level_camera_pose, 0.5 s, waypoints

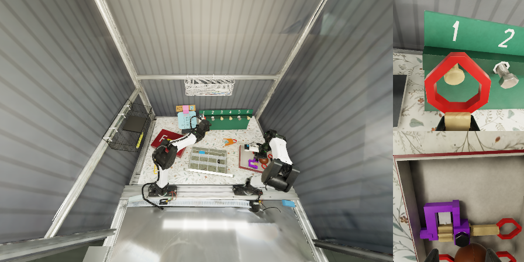R 430 775 366, -11 99 7, 28 -4 96, 40. L 53 704 626, 16 39 90, 97 -21 -8, 18. Camera 897, -1 79 61, 100 2 0
R607694341489599507528496596040 L513676406516539590597479492018

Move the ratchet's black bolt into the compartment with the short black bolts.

R618698340500600499526501597040 L514681410499543590600501501000
